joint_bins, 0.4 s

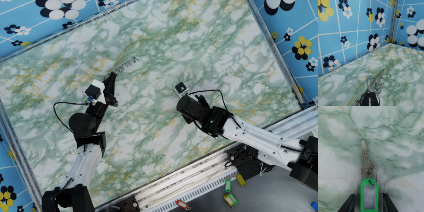R joints 36 90 42 -21 9 23, 274 -144 15, 38 7 -92, 19 -98 0, 33. L joints -17 116 52 63 32 0, 462 63 155, 64 -77 -3, -77 -64 1, 2. Camera 281 -23 815, 4 -2 -100, -42 -91 0

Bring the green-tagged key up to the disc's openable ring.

128 127 126 131 128 126 57 128 128 128 128 128 128 0
